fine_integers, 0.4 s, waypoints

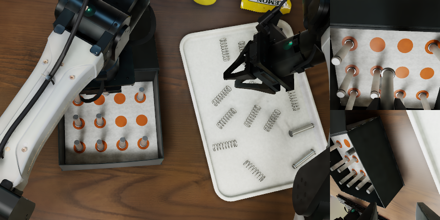R 400 -202 154, -9 62 -78, -26 -77 -58, 29. L 385 32 144, 0 -2 -100, 10 -99 2, 10. Camera 158 1 872, 24 -10 -96, 0 -99 11
40029,-20213,15394,-24631,2931,2283,2923,38524,3168,14361,31199,1593,38,1007

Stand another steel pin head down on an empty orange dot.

43409,-27361,11422,-26678,-7851,-358,2956,39026,3938,14642,31360,1379,255,0
